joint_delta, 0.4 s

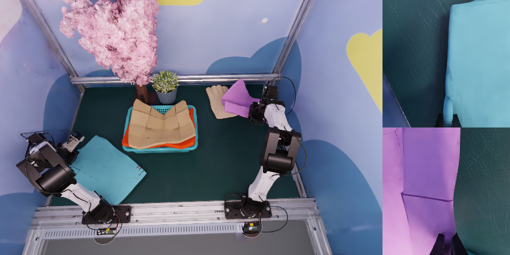R joints -14 101 80 -41 -13 89, 423 -369 121, 46 12 -88, -88 21 -43, 10. L joints 46 96 54 -31 24 76, 284 496 40, 47 -10 -88, -52 -83 -18, 9. Camera -189 -40 984, 54 -3 -84, -4 -100 1

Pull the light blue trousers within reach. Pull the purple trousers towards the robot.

R470359368320516425490 L584291333507497395491
